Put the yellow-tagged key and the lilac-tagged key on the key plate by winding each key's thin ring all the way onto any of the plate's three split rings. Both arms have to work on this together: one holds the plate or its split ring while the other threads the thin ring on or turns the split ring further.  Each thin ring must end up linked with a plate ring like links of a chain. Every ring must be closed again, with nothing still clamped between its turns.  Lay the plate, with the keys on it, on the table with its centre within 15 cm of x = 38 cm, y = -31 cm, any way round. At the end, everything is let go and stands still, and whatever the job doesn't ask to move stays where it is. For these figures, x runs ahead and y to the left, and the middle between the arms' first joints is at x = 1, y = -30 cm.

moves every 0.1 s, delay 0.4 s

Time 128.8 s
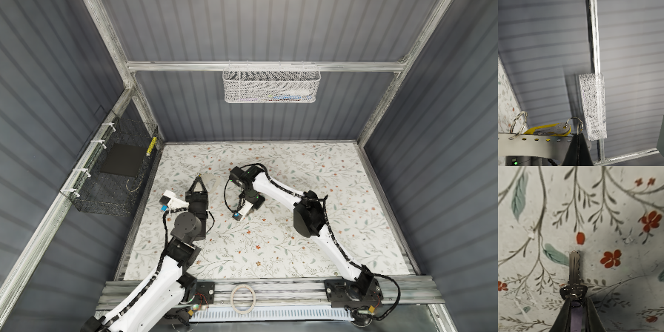C552 R502722360503600499422503562014 L455648353494485599511402485001

R499498501 L501494500504503486499
R499499501 L501497501502502491499
R499499501 L501500501501502495499
R499499501 L501500501500501497499
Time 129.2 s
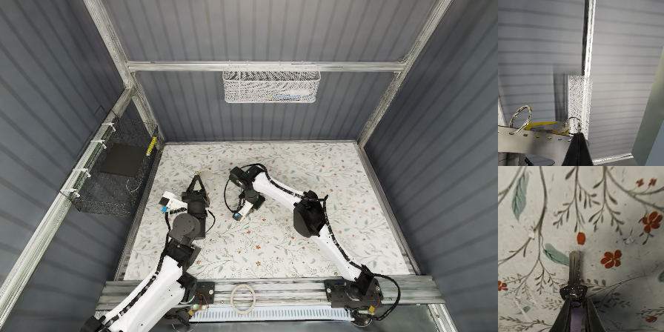C552 R502722360503600499422503562014 L454644352493480598494402479001

hold
L502501501
hold
hold
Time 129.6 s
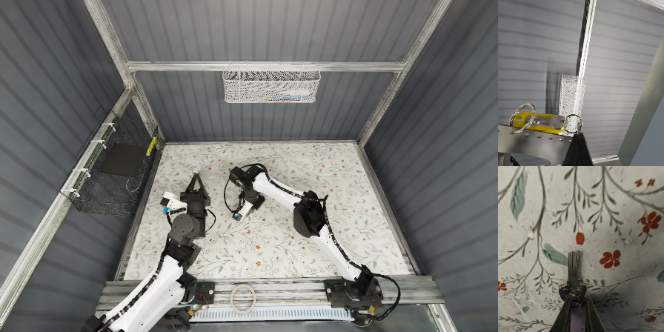C552 R502722360502600500421502562014 L454643352493477597486404476001

hold
hold
hold
hold
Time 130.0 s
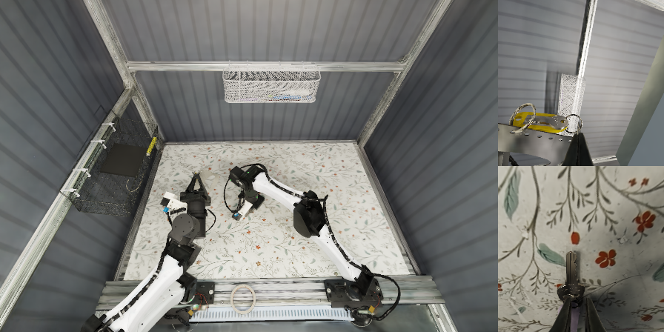C552 R501722361502600501421501562014 L454643352493478597484404477001

hold
hold
hold
hold
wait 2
